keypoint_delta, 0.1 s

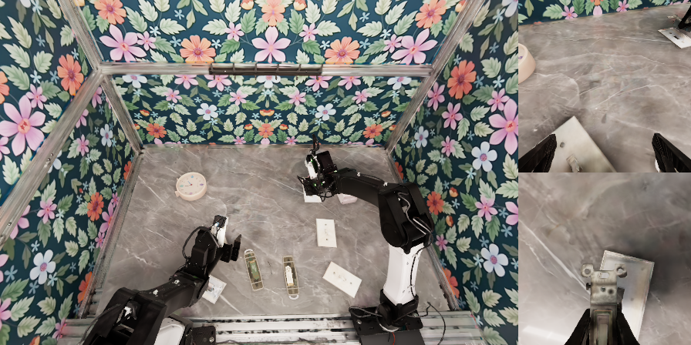R 214 867 604, -15 87 48, 97 2 25, 21. L -97 839 391, 29 48 83, 95 -1 -32, 91. Camera 923, 1 79 61, 100 -2 0

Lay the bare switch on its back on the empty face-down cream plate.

R500517509544497519506496501 L500500500504500499496500502
